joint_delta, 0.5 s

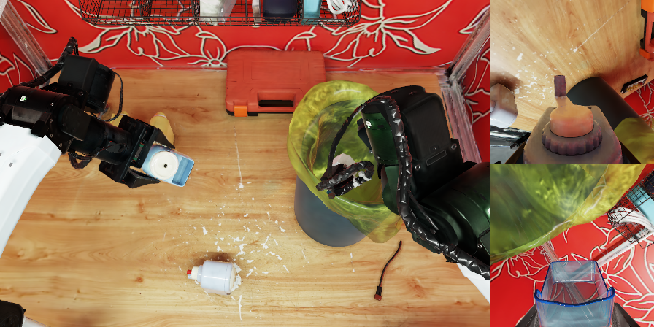R joints 34 76 94 -61 40 -112, 322 -223 386, 83 -22 -51, 51 67 54, 53. L joints -14 96 96 -74 28 -75, 326 147 243, 14 -52 -84, 82 -42 40, 58. Camera 12 -24 838, 46 3 -89, 2 -100 -2

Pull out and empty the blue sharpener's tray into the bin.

R500498502497503503460 L500500500500500500459
